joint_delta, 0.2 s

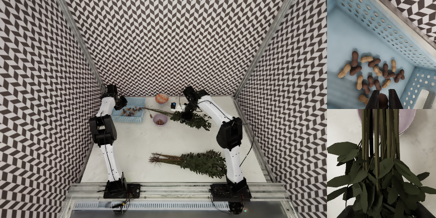R joints 25 126 122 -73 -17 -51, 412 -56 143, 6 35 -94, 98 -20 -1, 72. L joints 10 128 113 -44 13 -28, 556 370 115, 53 -13 -84, 44 -80 40, 13. Camera -115 55 888, 63 2 -78, 0 -100 -2

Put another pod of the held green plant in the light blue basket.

R500500500500500500496 L515541500550435545496
